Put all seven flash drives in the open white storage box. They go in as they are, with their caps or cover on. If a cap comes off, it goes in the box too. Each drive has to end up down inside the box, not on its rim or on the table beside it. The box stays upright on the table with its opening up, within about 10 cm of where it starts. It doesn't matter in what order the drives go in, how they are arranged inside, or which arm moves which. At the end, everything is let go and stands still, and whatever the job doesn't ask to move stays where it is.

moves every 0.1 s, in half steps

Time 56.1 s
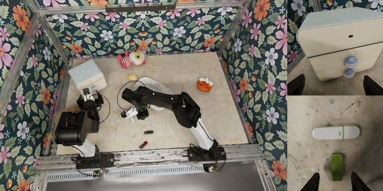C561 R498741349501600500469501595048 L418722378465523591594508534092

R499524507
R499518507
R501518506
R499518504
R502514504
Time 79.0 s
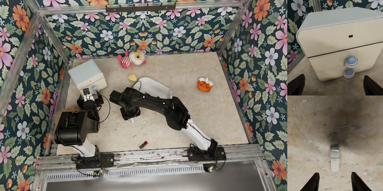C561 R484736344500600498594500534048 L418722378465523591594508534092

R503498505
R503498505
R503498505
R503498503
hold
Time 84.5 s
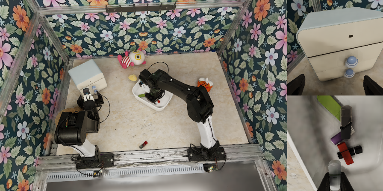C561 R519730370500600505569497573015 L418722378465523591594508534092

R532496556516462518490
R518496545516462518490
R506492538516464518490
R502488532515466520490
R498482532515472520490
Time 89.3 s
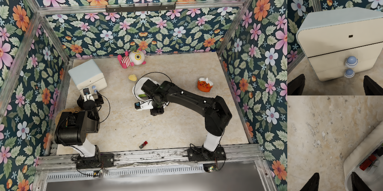C561 R515721346484599503486495599048 L418722378465523591594508534092

R477522410495466496500
R475524410497464495500
R473526412498466496500
R475526410498466496500
R476526412497466497500
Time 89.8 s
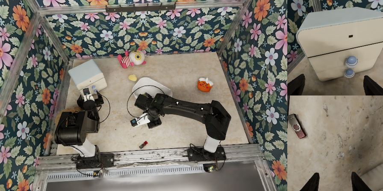C561 R510724331486599498466497594048 L418722378465523591594508534092

R478524416497468497500
R478524416497466497500
R480526420498468496500
R484528428498470496500
R489528443497476495500
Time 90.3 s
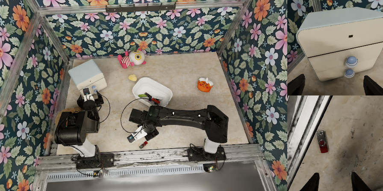C561 R504726314486599495445496584048 L418722378465523591594508534092

R495536458496480492500
R499542466496480492500
R501548470496482489500
R503550471496482489500
R503546474496484489500
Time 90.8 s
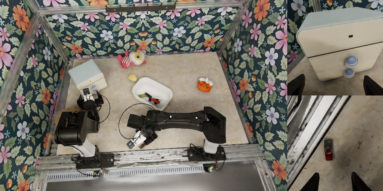C561 R503729310486599493438497578048 L418722378465523591594508534092

R503544474498484490500
R505538478498488490500
R508542481498488490500
R509544482496488489500
R510544485496490489500
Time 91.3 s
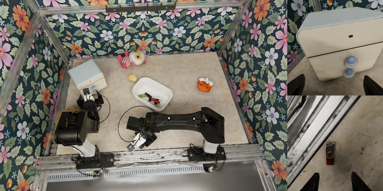C561 R502731308487599492432497574048 L418722378465523591594508534092

R510538485496492489500
R510534485498494490500
R510530485498496490500
R511530486496496489500
R511530486496496489500
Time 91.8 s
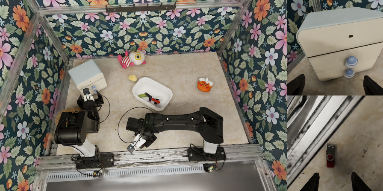C561 R502733308488599492431498572048 L418722378465523591594508534092

R512526489498496490500
R509516492498498493500
R504504495
hold
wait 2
R499510502500502500491
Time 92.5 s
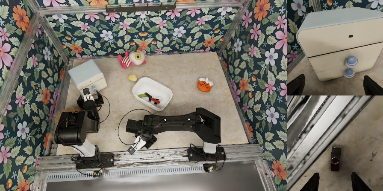C561 R503736306491599491430501571047 L418722378465523591594508534092

R499522502500504500491
R500530503500504500495
R502532501
R497526503
R495522503500506503500
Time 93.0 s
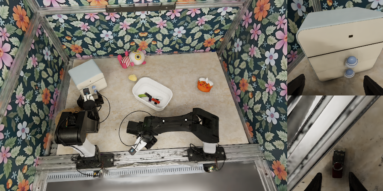C561 R504741306493599490430502571040 L418722378465523591594508534092

R495520503500506503500
R496518505500506503500
R499516504
R498516506
R499512504
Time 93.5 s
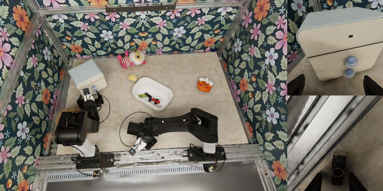C561 R504744306492599490430501572040 L418722378465523591594508534092

R496508505
R499504504
R499502504
R499502504
R502502504
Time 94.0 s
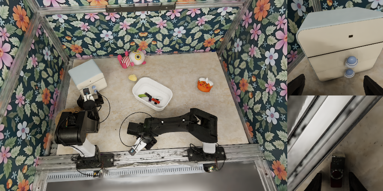C561 R503744306491599491431501572040 L418722378465523591594508534092

R502502504
R500502503
hold
hold
hold
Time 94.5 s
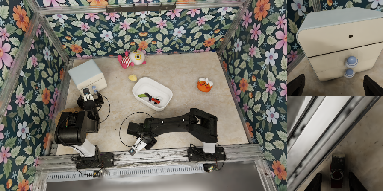C561 R504745306491599491432501573040 L418722378465523591594508534092

R497498503500500500461
R496498505500500500461
R496498505500500500482
R496498505500500500485
R496482505500498500485
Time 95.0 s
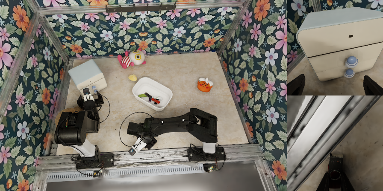C561 R503745306491599490432501573017 L418722378465523591594508534092

R496466505502498501485
R501432521502500501490
R508406537
R516400559500502503490
R523406570502502504490
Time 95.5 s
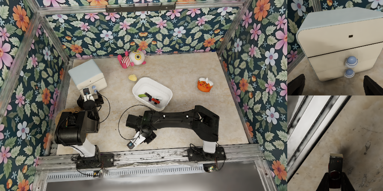C561 R503735313491599491434501576017 L418722378465523591594508534092

R533422570
R529446544
R526448544499496502490
R526444551
R523436567501498506490
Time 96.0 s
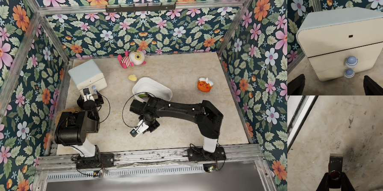C561 R508728326491599490437502578017 L418722378465523591594508534092

R520446552
R524456550
R526464551500494500490
R527462568499496502490
R521474553
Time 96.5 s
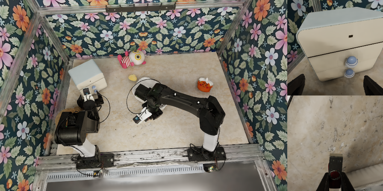C561 R511721340488599492440499580017 L418722378465523591594508534092

R526482551
R527484553497494497490
R525478568498496499490
R521482553
R526482551
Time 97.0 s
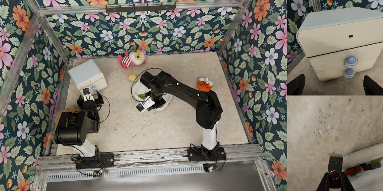C561 R516719354488599492442499582017 L418722378465523591594508534092

R527482553497496497490
R527478568
R524482553
R528500548497498497490
R526516544
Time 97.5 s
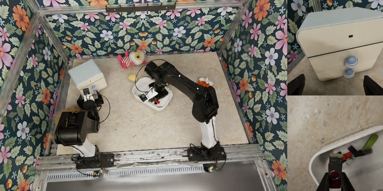C561 R519717367488599492444500583017 L418722378465523591594508534092

R522524549496498499490
R519544546
R517556537499500502490
R506556525
R502556514500500503490
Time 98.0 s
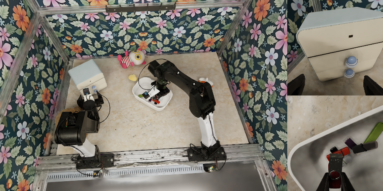C561 R523727374489599491445502584017 L418722378465523591594508534092

R498552512
R500544513
R500536513502502501490
R501522508
R500520503
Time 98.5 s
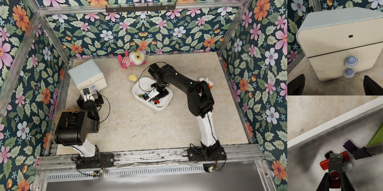C561 R523734376488599491446501584017 L418722378465523591594508534092

R502518501
R504522498498502499490
R504524498
R505522497
R506520499497504500490
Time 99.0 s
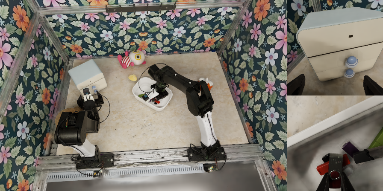C561 R523738377488599492447500585017 L418722378465523591594508534092

R506518499
R504514498
R504510495
R502506494
R503504493
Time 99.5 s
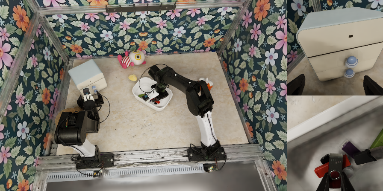C561 R523739377487599492448500585017 L418722378465523591594508534092

R504504495
R505504494
R504504495
R504502495
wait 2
R503500497498500499524
R501500498500500500524
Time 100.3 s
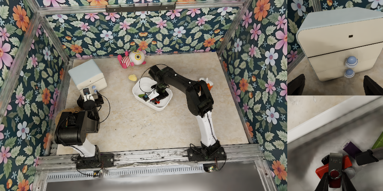C561 R523739377487599491448501585029 L418722378465523591594508534092

R501500498500500500521
hold
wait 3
R500490500
R500484500
R499466502500506503500
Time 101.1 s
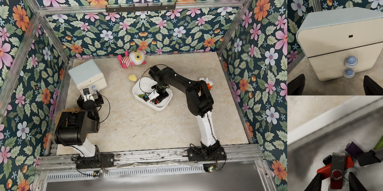C561 R523740376487599491448501585040 L418722378465523591594508534092

R499450502499512504500
R496432505501526508500
R495418506502536514500
R495406503503542518500
R495398503505546519500
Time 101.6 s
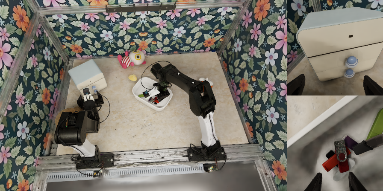C561 R524734376484598489461504592040 L418722378465523591594508534092

R498400496504548521500
R503410487502548520500
R509422479499548520500
R509426479499550520500
R507434485502548520500
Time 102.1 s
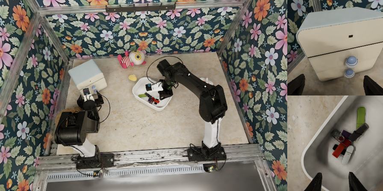C561 R527720372472596495493503600040 L418722378465523591594508534092

R503438490504546521500
R498450496506534518500
R495460503506526515500
R491468508508516512500
R491474511508508509500
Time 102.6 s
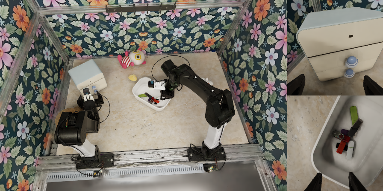C561 R529716369467594499510505599040 L418722378465523591594508534092

R492474509509504508500
R491472511511502509500
R491472511511502509500
R492474509509500508500
R495482506506500505500
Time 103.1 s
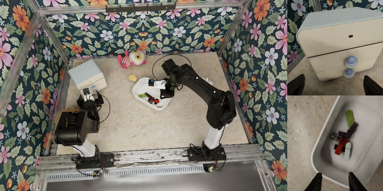C561 R528713370464593502512502599040 L418722378465523591594508534092

R497494503
hold
hold
hold
hold
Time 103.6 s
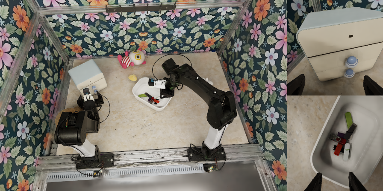C561 R527713371464593503512501599040 L418722378465523591594508534092

hold
hold
hold
hold
hold
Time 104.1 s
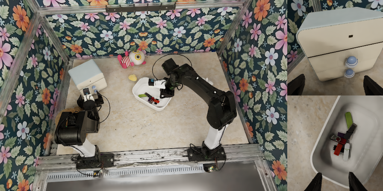C561 R527713371464593503512501599040 L418722378465523591594508534092

hold
hold
hold
hold
hold
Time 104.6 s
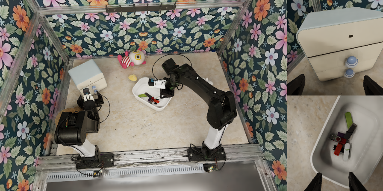C561 R527713371464593503512501599040 L418722378465523591594508534092

done
